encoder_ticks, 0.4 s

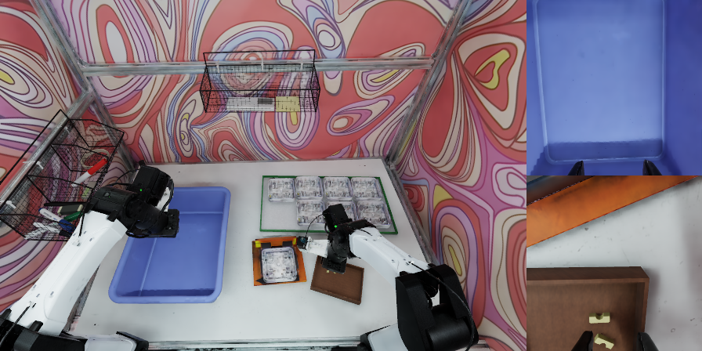R joints 14 85 49 -45 -3 -58, 261 -232 53, 15 8 -99, 94 -33 11, 27. L joints -18 80 85 -76 -4 -15, 282 224 235, 33 -3 -94, -3 -100 2, 38. Camera -100 -44 873, 66 1 -75, -1 -100 -3
2203,3016,2610,1535,2012,1393,27,1839,2957,3017,1187,2000,1878,38

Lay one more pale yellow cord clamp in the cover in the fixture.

2203,3016,2610,1536,2012,1395,28,1839,2972,3033,1180,1981,1866,38
